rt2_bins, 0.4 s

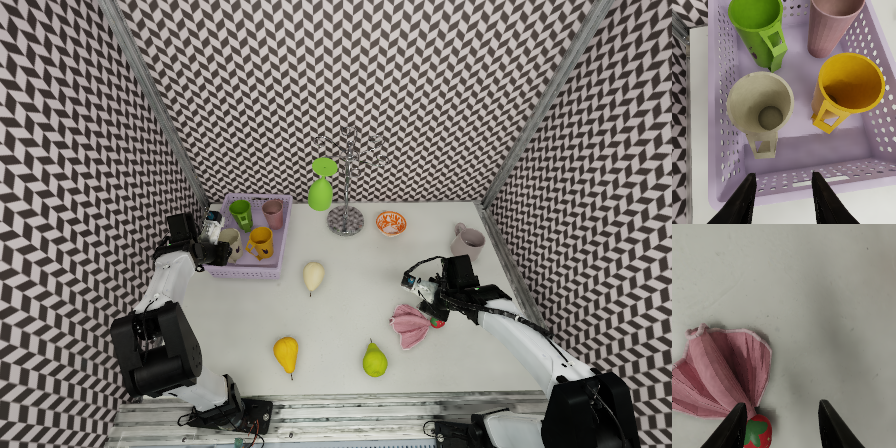R 315 -182 106, 39 28 -88, 90 -33 29, 49. L 391 425 146, 62 -4 -79, -6 -100 0, 43. Camera -69 44 879, 63 5 -77, 9 -100 1

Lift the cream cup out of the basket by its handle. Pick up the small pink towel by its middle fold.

0 114 149 120 87 176 177 124 133 142 113 131 151 130 141
